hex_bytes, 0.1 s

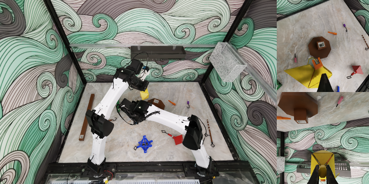R 26 660 479, 20 52 83, -96 -7 28, 13. L 47 586 541, 49 79 37, 80 -23 -56, 0. Camera 876, 0 76 65, 100 -1 0

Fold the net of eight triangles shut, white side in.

800800800800800800FFF800800800800800800FFF
